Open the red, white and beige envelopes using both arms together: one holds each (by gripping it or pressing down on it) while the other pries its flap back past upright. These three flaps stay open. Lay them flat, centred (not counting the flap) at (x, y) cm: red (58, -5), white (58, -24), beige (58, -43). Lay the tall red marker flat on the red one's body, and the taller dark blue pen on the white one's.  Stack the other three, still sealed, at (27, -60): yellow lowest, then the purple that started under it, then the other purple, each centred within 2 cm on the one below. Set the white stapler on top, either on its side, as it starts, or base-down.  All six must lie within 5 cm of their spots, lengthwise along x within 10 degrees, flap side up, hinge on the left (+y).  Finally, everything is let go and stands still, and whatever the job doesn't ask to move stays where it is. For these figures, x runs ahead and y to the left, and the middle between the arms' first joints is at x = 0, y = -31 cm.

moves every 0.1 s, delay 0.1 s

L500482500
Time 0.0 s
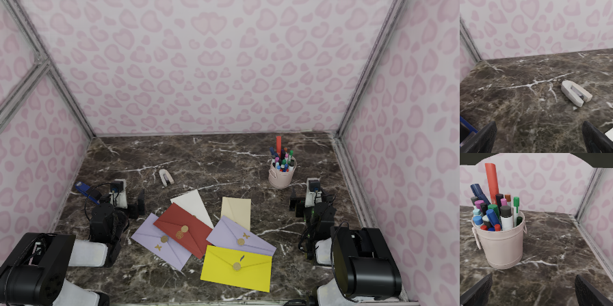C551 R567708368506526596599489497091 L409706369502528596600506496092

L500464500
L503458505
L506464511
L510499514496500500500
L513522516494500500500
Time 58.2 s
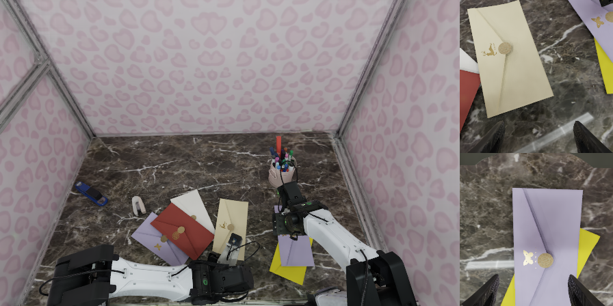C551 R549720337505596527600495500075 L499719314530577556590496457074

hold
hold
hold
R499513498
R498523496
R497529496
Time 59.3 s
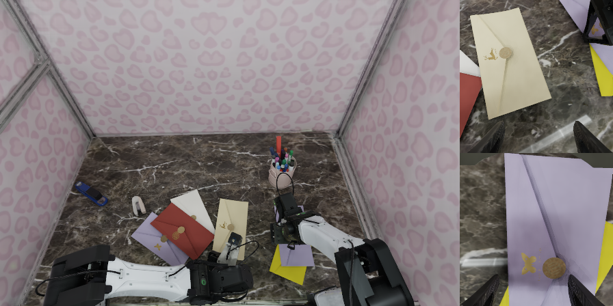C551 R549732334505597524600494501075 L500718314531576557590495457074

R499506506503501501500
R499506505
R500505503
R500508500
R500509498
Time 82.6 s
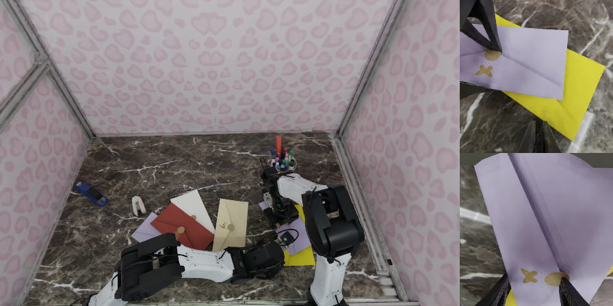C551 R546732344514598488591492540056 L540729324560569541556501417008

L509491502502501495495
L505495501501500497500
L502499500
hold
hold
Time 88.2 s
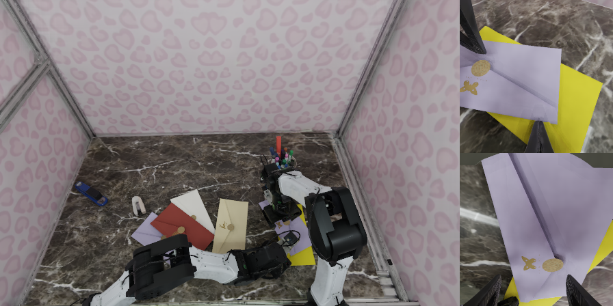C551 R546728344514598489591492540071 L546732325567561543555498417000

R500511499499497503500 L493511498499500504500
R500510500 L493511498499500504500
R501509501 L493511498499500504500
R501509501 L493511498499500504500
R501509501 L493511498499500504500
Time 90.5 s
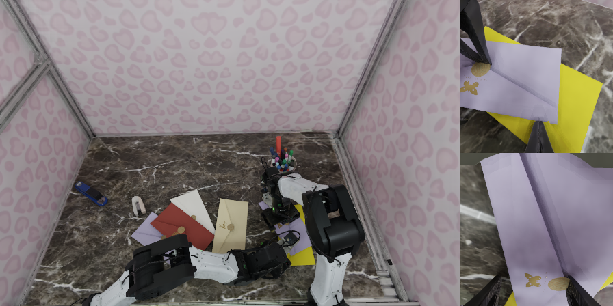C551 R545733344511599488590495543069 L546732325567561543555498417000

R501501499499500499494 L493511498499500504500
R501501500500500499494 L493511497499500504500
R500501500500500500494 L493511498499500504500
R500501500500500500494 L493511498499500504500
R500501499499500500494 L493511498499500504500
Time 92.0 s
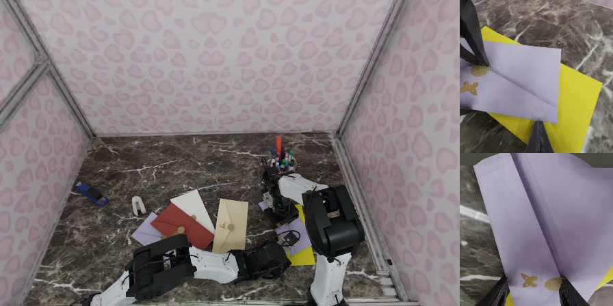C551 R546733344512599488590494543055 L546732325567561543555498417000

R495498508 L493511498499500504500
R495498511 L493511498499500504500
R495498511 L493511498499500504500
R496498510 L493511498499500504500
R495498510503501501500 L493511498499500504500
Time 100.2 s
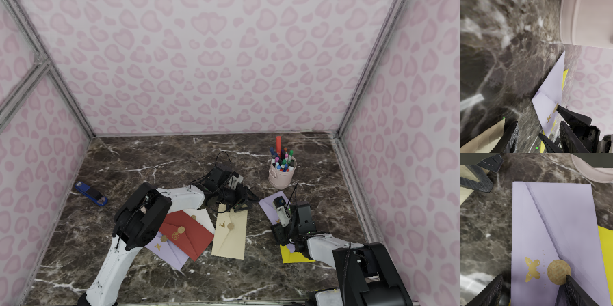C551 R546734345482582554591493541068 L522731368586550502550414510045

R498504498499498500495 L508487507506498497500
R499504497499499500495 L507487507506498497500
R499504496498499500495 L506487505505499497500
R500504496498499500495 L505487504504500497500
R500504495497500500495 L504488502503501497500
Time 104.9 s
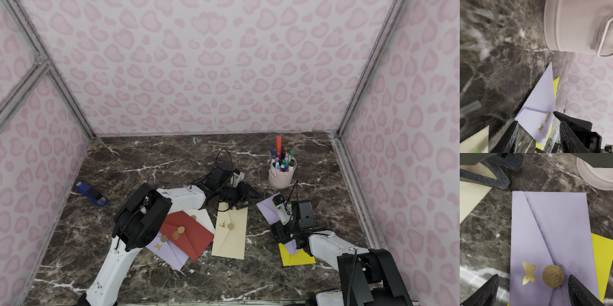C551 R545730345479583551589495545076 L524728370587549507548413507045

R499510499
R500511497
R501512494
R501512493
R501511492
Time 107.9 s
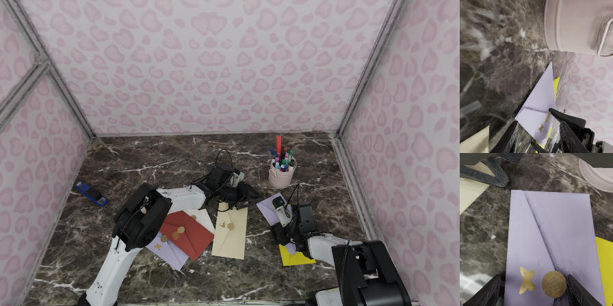C551 R545734346477581555588493547072 L524728370587549507548413507045

R500502497497500500495
R499502496497500500495
R499502496497500500495
R499502496498500501495
R500502496498500501495
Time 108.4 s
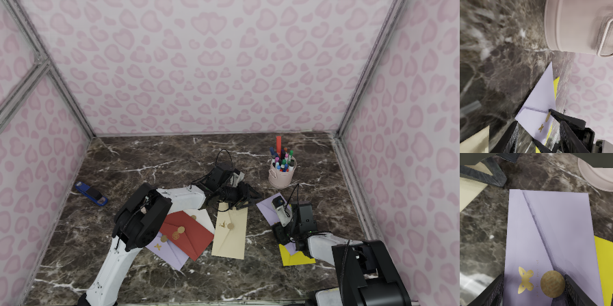C551 R545734346478581554588493547065 L524728370587549507548413507045

R499502497498500501495
R499502497499500501495
R499502497499501501495
R500502497499501500495
R501502498499501500495
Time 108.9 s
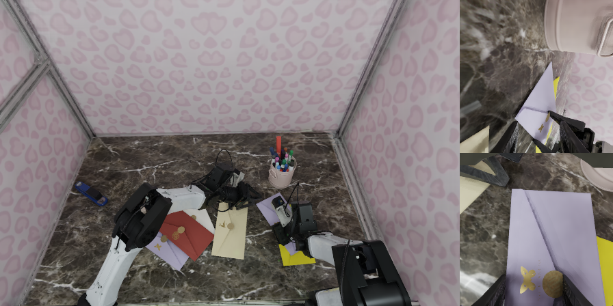C551 R545734346477581554588494548059 L524728370587549507548413507045

R502502498499502500495
R502502498499502500495
R502502498499502500495
R503502498499502499495
R503502499499502499508
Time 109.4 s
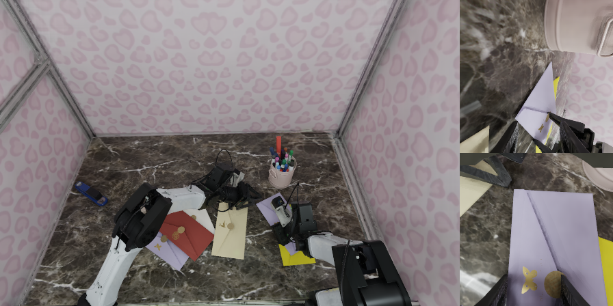C551 R544734346476581553588494548056 L524728370587549507548413507045

R505498500499505499500
R506495502499507499500
R506485500499507499500
R506476499500506500500
R504477502502504500500
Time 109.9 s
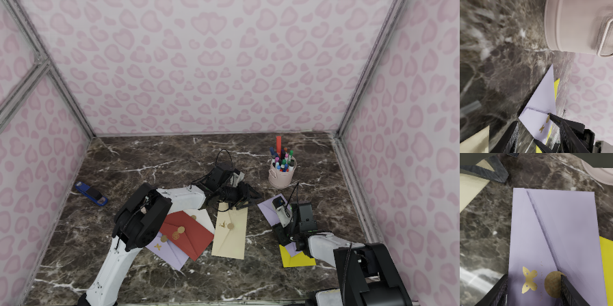C551 R545733343478584550589496545056 L524728370587549507548413507045

R502479510505503500500
R500480518509501500500
R500479522511501500500
R500479523511501500500
R499479523512501500500
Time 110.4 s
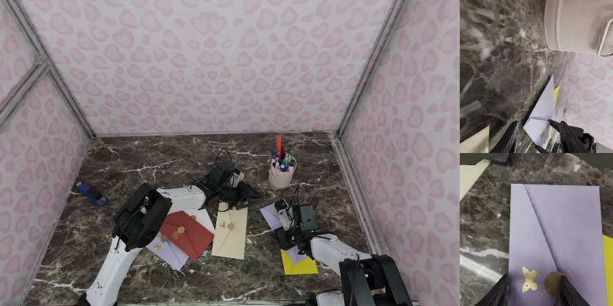C551 R546733339480587545590499543056 L524728370587549507548413507045

R499479523512500500500
R499480522512500500500
R498482521511499500500
R498486517509499500500
R499492512506499500500
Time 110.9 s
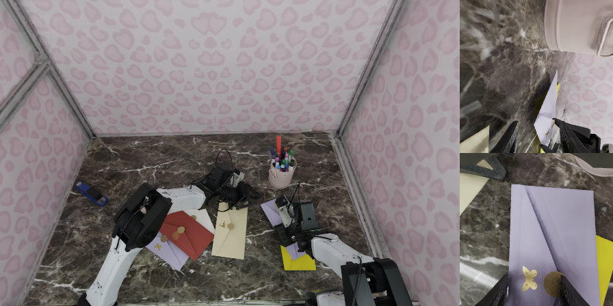C551 R546730342480585549591497542055 L524728370587549507548413507045

R499495507504499500500
R499498503
hold
hold
R500501499
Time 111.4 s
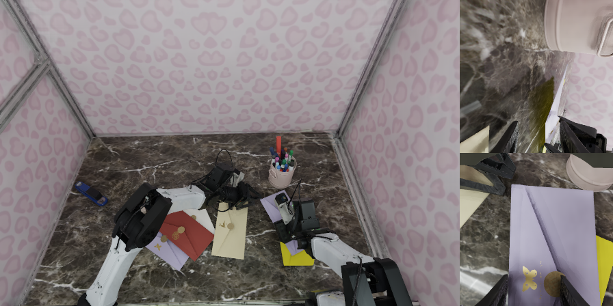C551 R546728345480582554591495542055 L524728370587549507548413507045

R500502498
R500502498
R500502498
R500502498
R500502498
R500502498
R500501498
R500501498 L511504501
R500502498 L523508502
R500502498 L528509503
R500501498 L528513502
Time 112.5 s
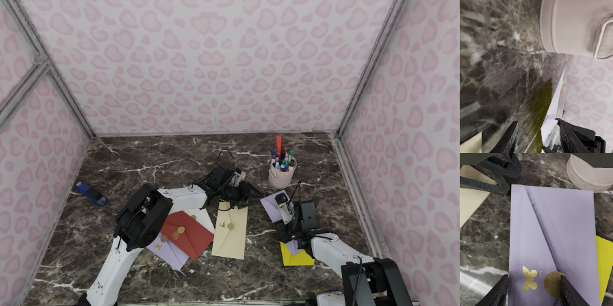C551 R546728345480582554591494542055 L525728371587548508548412507045

R500501498 L516518499
R500501498 L506520501
R500508499 L501517502
R500514499 L501512503
R500516499 L502510503
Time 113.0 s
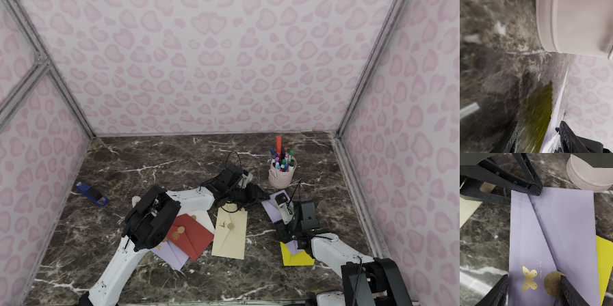C551 R546728345480582554591495542055 L532730370587548507548412506045

R500514499 L502509503
R500507501500500500514 L502509502
R500504502501500500513 L502509503
R500503502500500500507 L502508502
R500503501 L500507501
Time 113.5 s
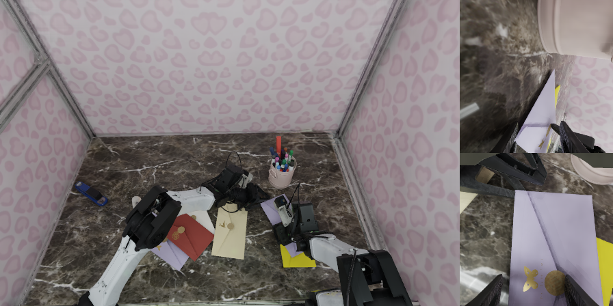C551 R546732345480582553591495542067 L532731371587548507548412506045

R500503500 L499507500
R500503500 L499507499
R500492500 L499507499
R500479500 L498507498
R500469493500500500495 L497507498
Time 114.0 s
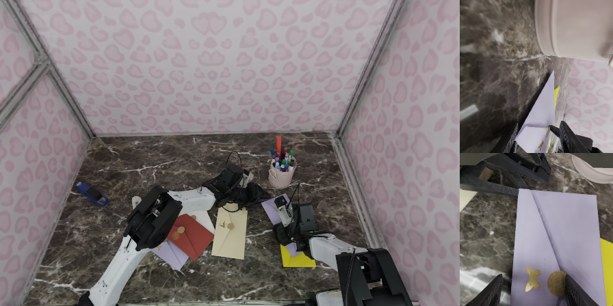C551 R546732344480583552591495542067 L533731371588547507547412505045

R500461487501500500495 L498507498
R500481477495500498495 L498506498
R500504470489500497495 L498507498
R501520466480501494495 L498506498
R503523466476502492495 L498506498
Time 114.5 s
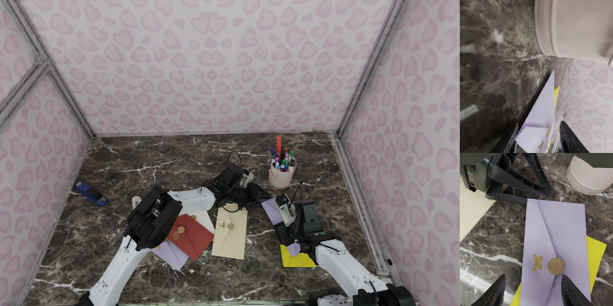C551 R545723340480583553590494544060 L533731371588547507547412505045

R504518467474503491495 L498506498
R505511470474503490495 L498506498
R505504478482503492495 L498506498
R505503476482503493495 L498506498
R506502475482503493495 L498506498
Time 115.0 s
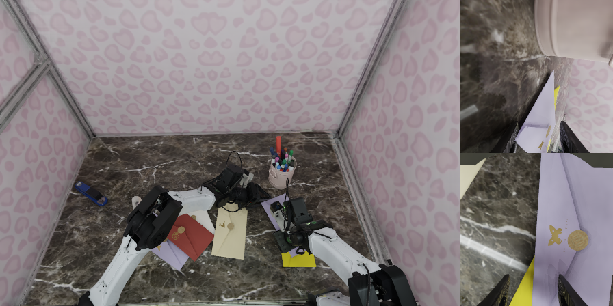C551 R545728330488595529589498545052 L533731371588547507547412505045

R505501477482503493495 L498505498
R504500482487503494495 L498505498
R504500482488502495495 L498505498
R504499483489502495495 L498505498
R503498484488502495495 L499505498
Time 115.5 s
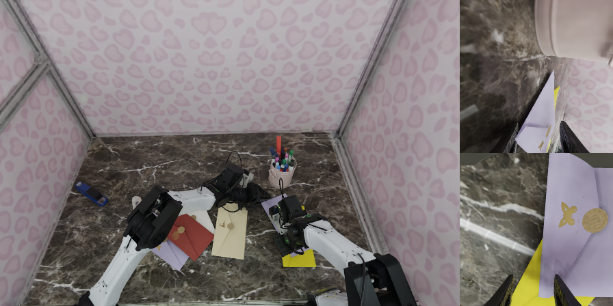C551 R546729325494599513590500544043 L533731371588547507547412505045

R503498484488502495495 L499505497
R503498483488502495495 L498505498
R504498485490502495495 L498505498
R503497488493502496495 L498505498
R503497491495502497495 L498505498
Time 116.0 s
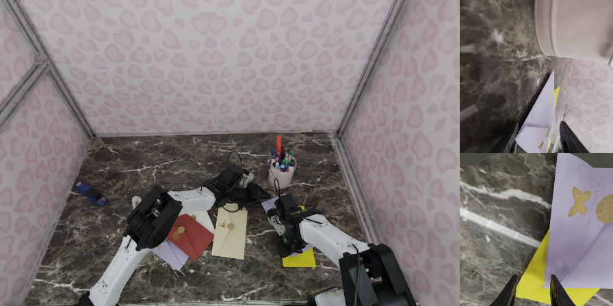C551 R545729322497600504590501544036 L533731371588547507547412505045

R503497493496501497495 L498505498
R503497494496501498495 L498505498
R503497495497501498495 L499504498
R502497496497501498495 L499504498
R502498496498501498495 L499504498
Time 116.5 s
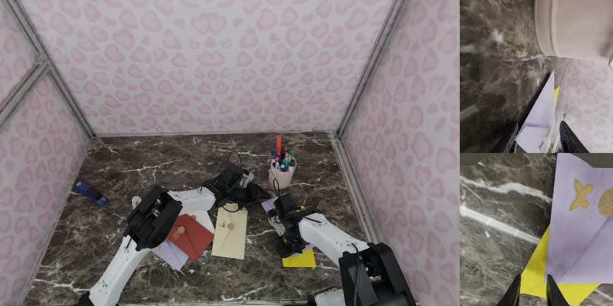C551 R546729321498600502590501543028 L533731371588547507547412505045

R501499497499500499495 L499504499
R501500498499500500495 L499504499
R500500500500500500495 L499504499
R500500501500500500495 L499504499
R500500501500500500495 L499503499
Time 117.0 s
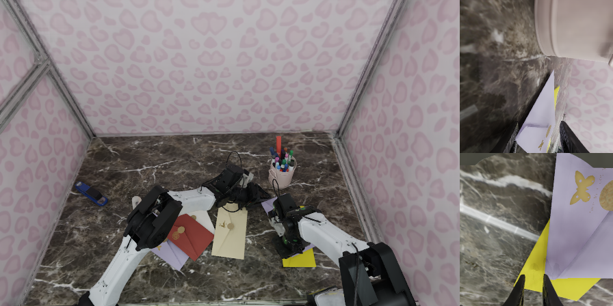C551 R546729319500600499590500543020 L533731371588547507547412505045

R500500501500500500495 L499503499
R500500501500500500495 L499504498
R500500501500500500495 L499504498
R500500501501500500495 L499503499
R500500501501500500495 L499504499
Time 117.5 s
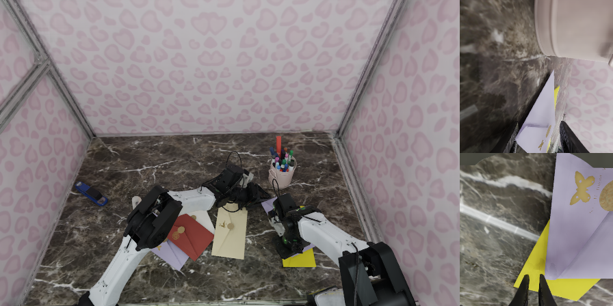C551 R546729320500600499590500543012 L533731371588547507547412505045

R500500500501500500495 L499503499
R500500500500500500495 L499503498
L499503499
L499503499
L499504499
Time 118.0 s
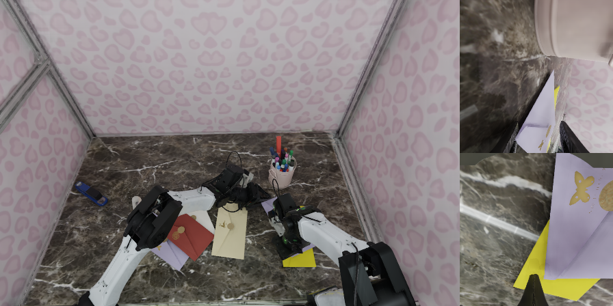C551 R546729320500600499590500543000 L533731371588547507547412505045

R504505498 L499504498
R507509496 L499503499
R507510495 L499503499
R506512494 L499504499
R503512497 L499504499
R502510498 L499504498
R502511498 L499503498
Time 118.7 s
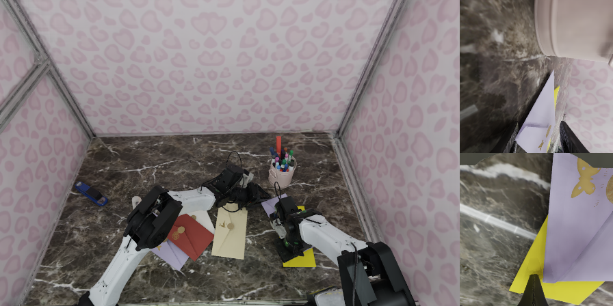C551 R548731318500600499591500542000 L533731371588547507547412505045

R502512498 L499504498
R502511497 L499503499
R502511497 L499503499
R502511497 L499503499
R502510496 L499504499
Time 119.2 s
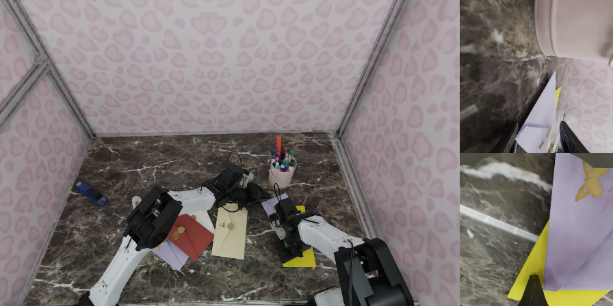C551 R547733319500600500591500542000 L533731371588547507547412505045

R502510497 L499504499
R502510497 L499503499
R502510497 L499503499
R502510497 L499503499
R502510497 L499503499
R502509496 L499503498
R502509496 L499503498
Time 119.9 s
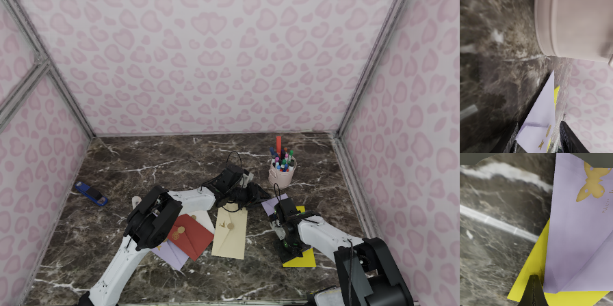C551 R547734319500600500591500542000 L533731371588547507547412505045

R502509496 L499503498
R503509496 L499503499
R502509496 L499504499
R502509496 L499503499
R502509496 L499504499
R502509496 L499503499
R503512494 L499503499
R504514492 L499504499
R504514492 L499501499
R504514492 L500498499
R504514493 L500495499
R504514492 L501492499
R504514492 L501490499
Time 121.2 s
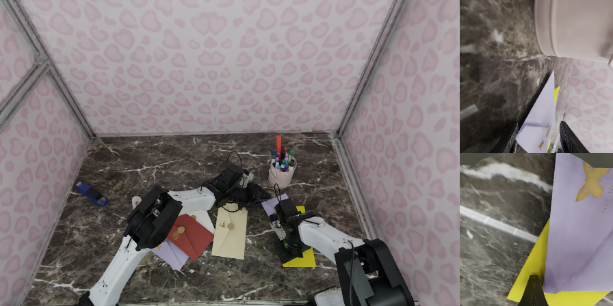C551 R547734319500600501591500542000 L533731371588547507547412506045

R504514492 L502487499
R504514492 L502485499
R504514492 L503482499
R504514492 L503482499
R504514492 L503482499
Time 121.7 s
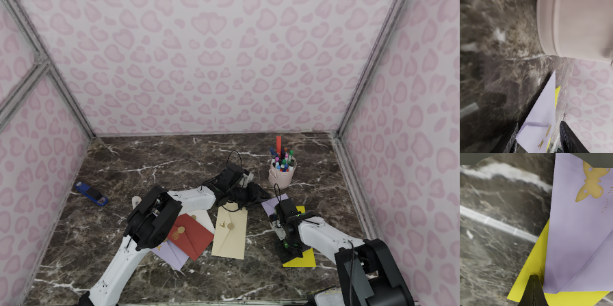C551 R547734319500600501591500542000 L533731371587548507548413507045

R504514492 L503482499
R504514492 L503482499
R504514492 L503483499
R504514492 L503483500
R504514492 L504483501502501497500
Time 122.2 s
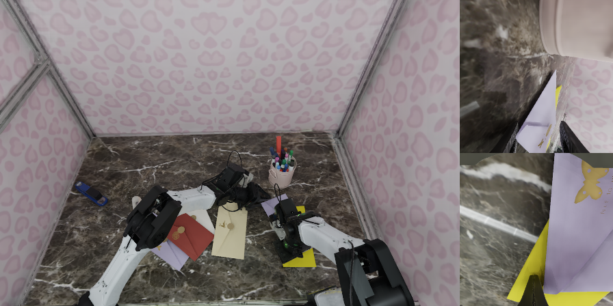C551 R547734319500600501591500542000 L532731371586550506550414508045

R504514492 L504485502503501497500
R504514492 L504485503503500496500
R504514492 L504485504503500496500
R504514492 L504486504504500496500
R504514492 L504486504504501496500
R504514492 L504486504504501496500
R504514492 L504486504504501496500
R504514492 L504487504504501496500
R504514492 L504487504504501496500
R504514493 L504487503503501497500
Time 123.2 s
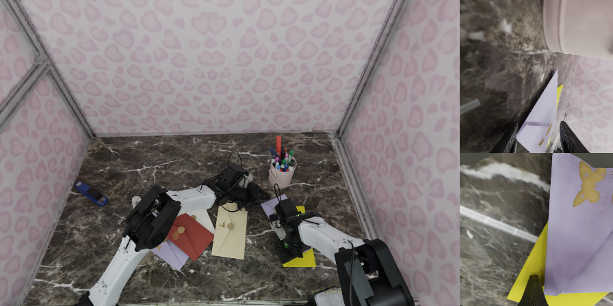C551 R547734319500600501591500542000 L532731370586551506551414509045

R504514492 L503488503503500497500
R503514492 L503491502502500498500
R503514492 L502495502
R504514492
R504514492
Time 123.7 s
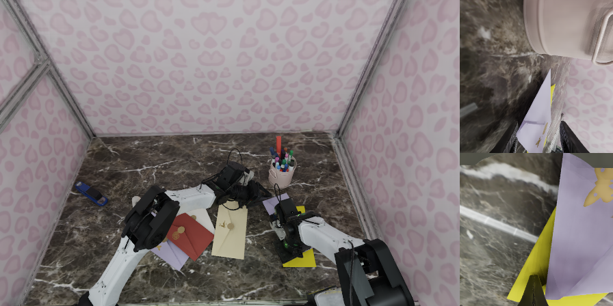C551 R547734319500600501591500542000 L533727371587549507548413507045

R504514492
R504514492
R504514492
R504514492
R504514492
R503514492
R504514492 L501507501499499507500
R504514492 L503513501498498514500
R504514492 L502518501497495521500
R504514492 L497530499495493527500
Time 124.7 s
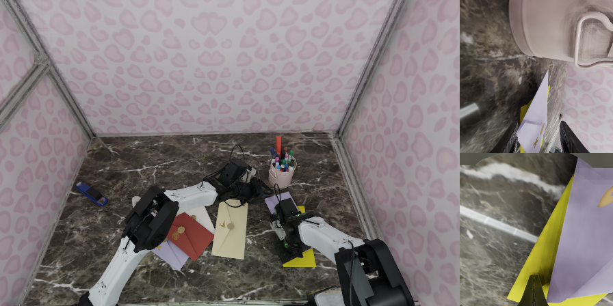C551 R547734319500600501591500542000 L535724372586550508550413506045

R504514492 L488548496491489532500
R504514492 L480559495488486535500
R504514492 L470561493486483534500
R504514492 L465555492486479532500
R502506495 L462536490486476528500
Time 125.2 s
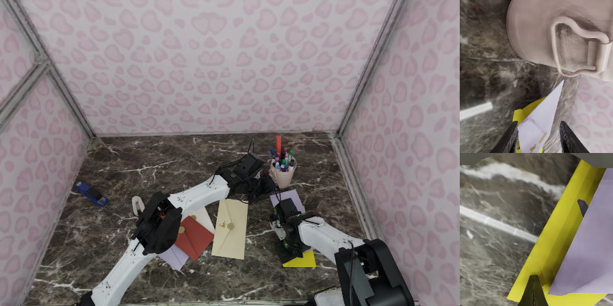C551 R547734319500600501591500542000 L537721372570570516568428514045

R501497498 L463517490488474525500
R501483498 L458498488490477523500
R501468499 L453481486492480521500
R500469510501500501522 L449474485494483519500
R501477517503500501522 L450465486496486516500
